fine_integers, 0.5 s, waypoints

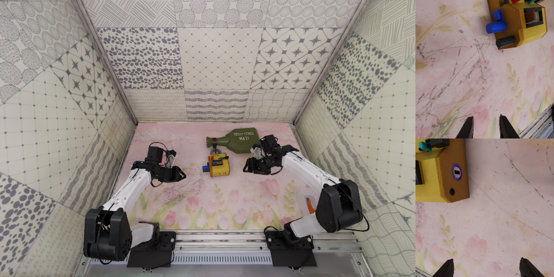R 286 -156 120, 16 40 -90, 5 -91 -40, 62. L 250 187 128, 25 -60 -76, -18 -80 57, 26. Camera -128 62 882, 63 0 -77, 0 -100 0
28557,-15605,12007,-27160,-262,-2286,6200,24969,18664,12759,24763,-1218,3866,2603

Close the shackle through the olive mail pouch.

26089,-17256,12700,-25271,-981,-3525,6224,24961,18665,12762,24764,-1216,3860,2554
